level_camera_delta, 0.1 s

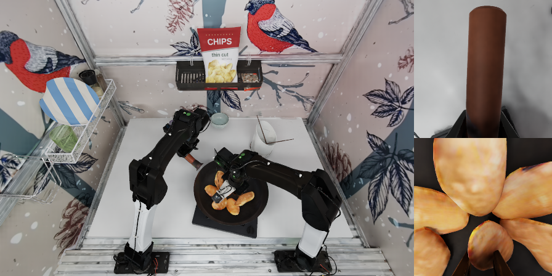R 102 794 378, -4 99 10, -66 -10 75, 23. L -115 701 509, -29 94 19, 59 2 81, 31. Camera 884, -1 77 64, 100 1 0

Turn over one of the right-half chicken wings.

R501472505505503500495 L500500500500500500493
